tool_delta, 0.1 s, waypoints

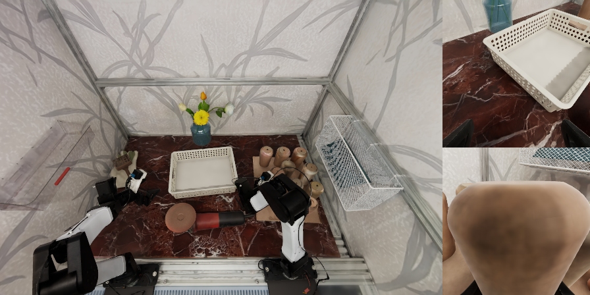R 253 798 445, 84 6 55, 55 -15 -82, 57. L -334 751 408, 53 48 70, 80 -1 -59, 95. Camera 878, -1 76 65, 100 1 0

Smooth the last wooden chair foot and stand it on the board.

R518493505501500515460 L500500500500499500501
